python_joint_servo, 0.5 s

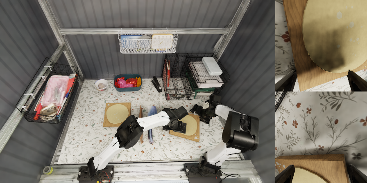R joints -20 96 53 -29 -19 19, 339 -364 37, 37 21 -91, -51 -77 -39, 88. L joints -63 138 117 -48 6 -45, 234 -196 36, 4 -37 -93, -33 -88 34, 88. Camera -117 65 882, 63 -1 -77, -2 -100 -1
right.servo_j([-0.344, 1.682, 0.930, -0.507, -0.324, 0.335])
right.gripper.move(0.088)
left.servo_j([-1.105, 2.415, 2.045, -0.842, 0.109, -0.779])
left.gripper.move(0.088)

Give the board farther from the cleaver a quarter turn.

right.servo_j([-0.294, 1.718, 0.945, -0.518, -0.341, 0.327])
right.gripper.move(0.087)
left.servo_j([-1.150, 2.400, 1.991, -0.761, 0.112, -0.886])
